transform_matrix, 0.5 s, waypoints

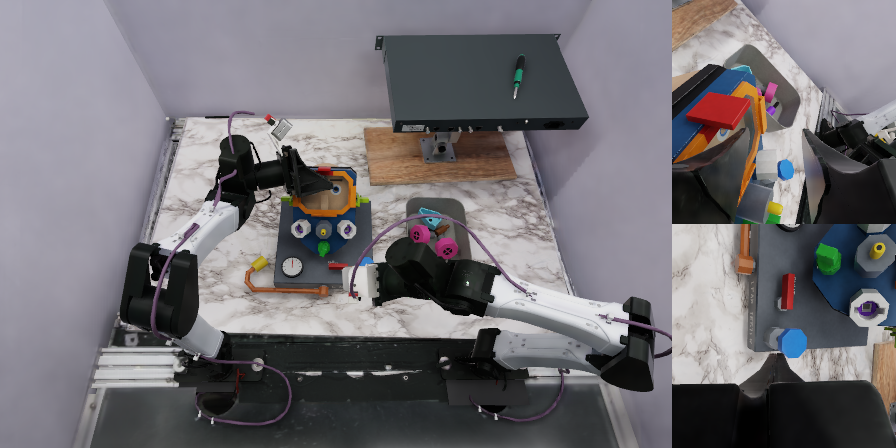R 150 -39 177, 32 68 -66, 87 5 48, 0. L 345 63 256, 28 -96 -6, -69 -25 68, 44. Camera -164 42 956, 49 -1 -87, -1 -100 1
right matrix: -0.362 0.875 0.323 0.150 0.734 0.053 0.677 -0.039 0.575 0.482 -0.661 0.177; gripper: 0.000
left matrix: 0.668 -0.688 0.282 0.345 0.148 -0.249 -0.957 0.063 0.729 0.681 -0.065 0.256; gripper: 0.044

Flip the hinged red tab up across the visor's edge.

right matrix: -0.361 0.875 0.323 0.150 0.734 0.053 0.677 -0.039 0.575 0.482 -0.661 0.177
left matrix: 0.577 -0.734 0.358 0.361 0.192 -0.304 -0.933 0.068 0.794 0.607 -0.034 0.271
